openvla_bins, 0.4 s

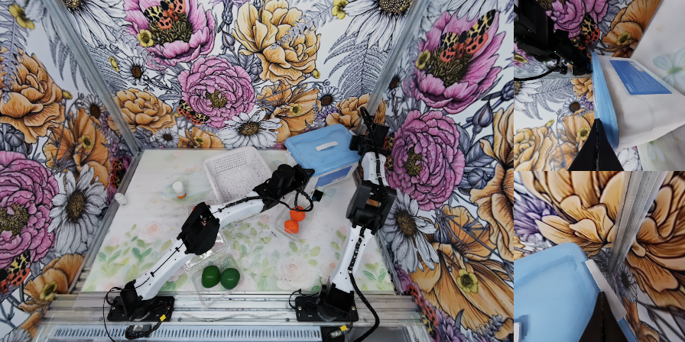R 459 -146 1008, 13 -37 92, 99 11 -9, 0. L 220 2 888, 79 -37 48, -11 69 71, 0. Camera 867, 1 -64 -76

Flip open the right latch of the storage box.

129 128 128 128 128 128 0 128 128 128 129 128 128 0
